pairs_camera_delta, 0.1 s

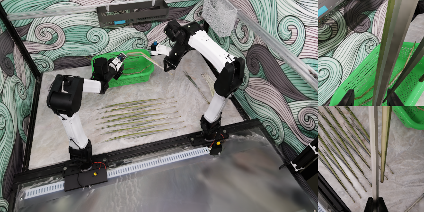R 36 -178 1025, -37 49 79, 39 -69 61, 6. L -216 -233 1152, 30 -60 74, 76 62 20, 41. Camera 929, 0 -66 -75

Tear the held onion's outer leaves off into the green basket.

R: grip=-2 | L: position x=+1 y=-1 z=+5 rotation rx=-0.5 ry=-0.2 rz=+0.0 grip=-3
